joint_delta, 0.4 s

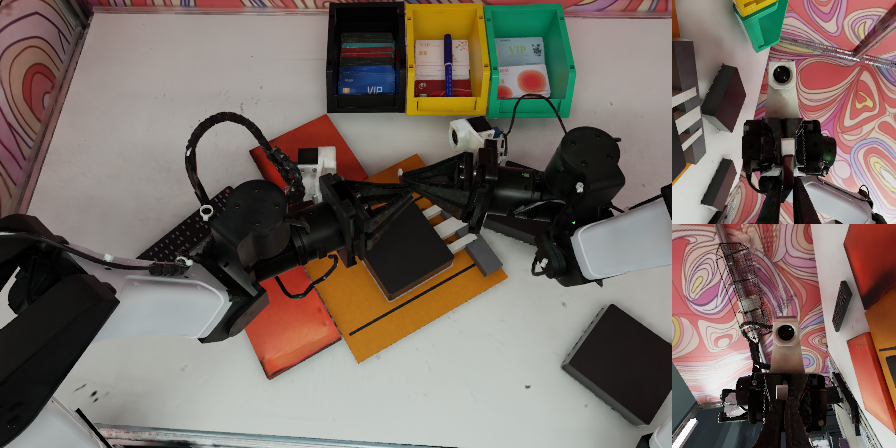R joints 16 114 38 74 -67 103, 332 -53 143, 15 99 1, -24 4 -97, 6. L joints -41 104 34 63 23 -99, 306 -37 149, 46 -88 -11, 23 0 97, 7. Camera 18 3 696, 42 6 -91, 2 -100 -5

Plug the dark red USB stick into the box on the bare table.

R500500501499496501494 L502503499504502500514
